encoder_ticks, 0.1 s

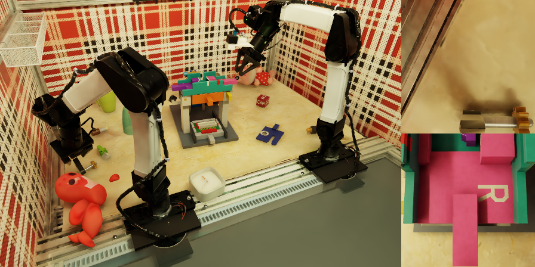R joints 18 97 99 -76 -30 -60, 315 -112 248, 8 56 -83, 99 -14 0, 34. L joints 43 85 51 -34 9 15, 252 503 77, 37 12 -92, 42 -91 5, 45. Camera -517 394 640, 75 -32 -58, -39 -92 0
2252,3147,3179,1184,1706,1361,34,2536,3018,2626,1657,2150,2221,45

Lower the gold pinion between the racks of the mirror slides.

2252,3147,3179,1184,1706,1361,34,2527,3046,2622,1687,2149,2209,44
